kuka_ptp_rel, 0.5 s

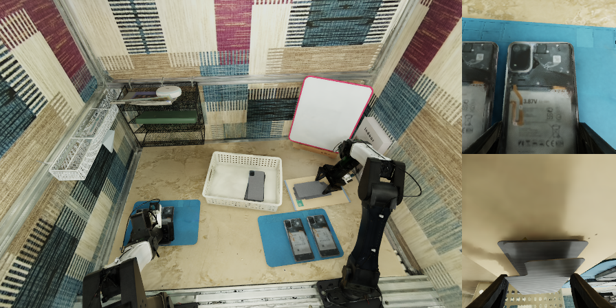R joints -20 130 102 -72 -24 64, 393 -375 37, -4 44 -90, -100 -5 1, 69. L joints 12 79 24 2 9 12, 302 338 30, 60 -4 -80, -5 -100 1, 76. Camera -72 88 879, 65 -7 -76, -14 -99 -2

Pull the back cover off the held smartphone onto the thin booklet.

R: PTP_REL {A1 0.81, A2 -1.27, A3 -2.88, A4 3.62, A5 2.38, A6 1.77}
R: GRIP(85.5)
L: PTP_REL {A1 -0.16, A2 2.89, A3 -1.41, A4 4.43, A5 -0.34, A6 0.09}
L: GRIP(89.6)
